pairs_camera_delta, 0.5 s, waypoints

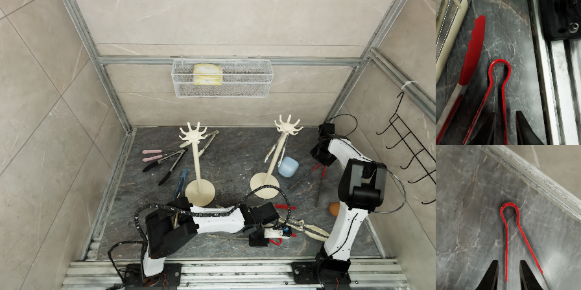R 509 73 1005, 35 36 86, 62 60 -50, 25. L 180 362 796, 44 61 66, -10 76 -64, 23. Camera 886, 1 -64 -77

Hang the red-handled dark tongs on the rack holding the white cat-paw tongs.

R: position x=+0 y=+0 z=+0 rotation rx=-0.1 ry=+0.0 rz=+0.0 grip=+1 | L: position x=-3 y=+12 z=+17 rotation rx=+0.1 ry=+0.0 rz=-0.2 grip=-1
